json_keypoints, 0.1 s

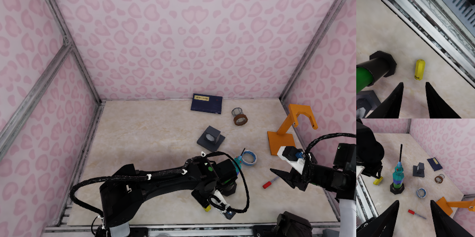R 171 -247 289, 62 52 -58, 76 -57 31, 61. L 120 -33 96, -3 -17 -98, -64 76 -11, 44. Camera -108 85 871, 63 -1 -78, -1 -100 0
{"right": {"points": [96.1, -309.6, 358.9, 140.4, -223.8, 277.0, 201.9, -269.9, 301.7]}, "left": {"points": [123.6, -12.1, 214.3, 99.8, -8.4, 92.5, 141.1, -56.8, 99.8]}}

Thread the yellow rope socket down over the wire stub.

{"right": {"points": [96.2, -309.8, 358.8, 140.2, -223.7, 277.0, 202.1, -270.0, 301.8]}, "left": {"points": [112.2, -15.6, 202.3, 95.2, 10.7, 82.1, 131.8, -42.5, 82.6]}}
